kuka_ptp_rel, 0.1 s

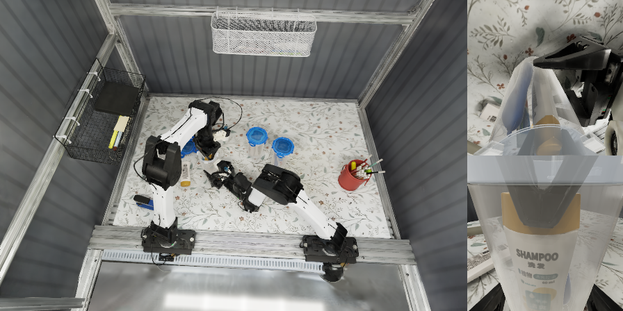R joints 60 145 61 83 12 -1, 309 165 42, 67 74 -2, 74 -67 1, 71. L joints -20 113 96 -82 5 23, 313 174 123, -18 -3 -98, -68 -72 15, 25. Camera -190 39 1001, 50 3 -86, 5 -100 -1

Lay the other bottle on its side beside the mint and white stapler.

R: GRIP(30.2)
L: PTP_REL {A1 0.10, A2 0.09, A3 1.72, A4 -1.75, A5 -0.10, A6 0.13}
L: GRIP(0.0)
